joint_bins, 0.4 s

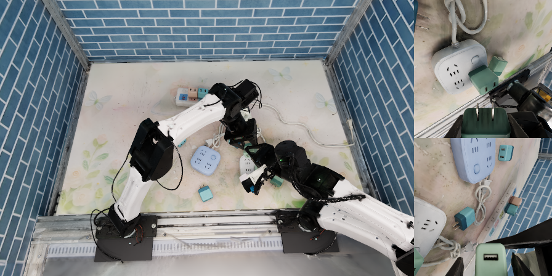R joints 46 41 26 -20 4 -97, 199 -120 143, 62 53 -58, 33 50 80, 47. L joints -50 126 116 -67 34 -45, 231 -118 141, -31 -49 -81, -8 -84 54, 40. Camera -131 50 901, 46 -3 -89, -3 -100 1

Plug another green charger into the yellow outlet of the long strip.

128 131 127 131 128 128 128 128 128 128 128 128 128 0
